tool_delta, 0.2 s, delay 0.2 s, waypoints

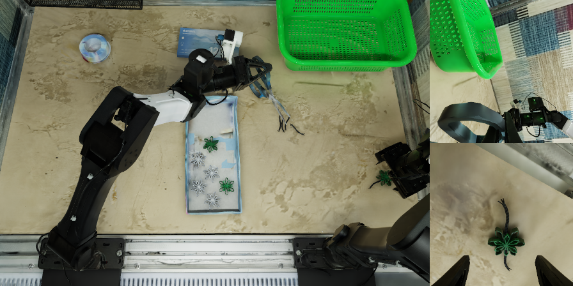R 458 831 189, 4 100 4, 44 1 -90, 71. L 139 745 445, 96 3 27, 10 -96 -25, 8. Camera 870, 1 95 31, 100 -1 0

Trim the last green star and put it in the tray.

R503504499498503503501 L500500500499499500492
